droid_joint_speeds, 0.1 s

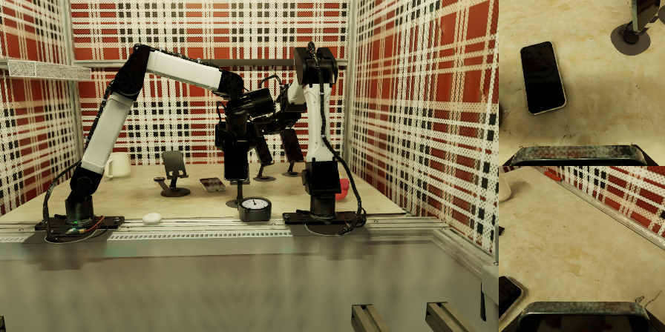R joints 4 103 69 -1 -40 -23, 474 -159 172, 58 68 -44, 76 -65 -1, 71. L joints -75 116 101 -62 -45 -70, 229 -85 156, 72 3 -70, 3 -100 -2, 71. Camera -896 -86 338, 98 -4 -21, -4 -100 -1

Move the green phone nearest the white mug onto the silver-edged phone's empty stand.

[0.02, 0.01, 0.06, -0.03, 0.01, 0.01, 0.37, 0.04, -0.01, 0.01, 0.00, 0.06, 0.04, 0.38]
